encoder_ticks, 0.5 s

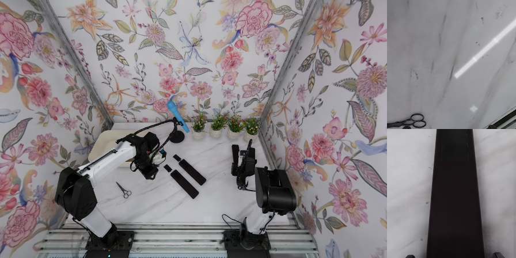R joints -7 97 26 33 -2 -1, 376 -342 23, 78 -6 -63, -8 -100 -1, 59. L joints -28 97 81 -76 4 18, 259 156 140, -6 -4 -100, -71 -70 7, 60. Camera -112 -68 870, 68 0 -73, 0 -100 0
1966,3157,2344,2423,2022,2038,59,1729,3155,2973,1188,2090,2249,60

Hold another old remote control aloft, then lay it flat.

1970,3248,2334,2565,2024,2039,60,1729,3154,2973,1188,2090,2249,60
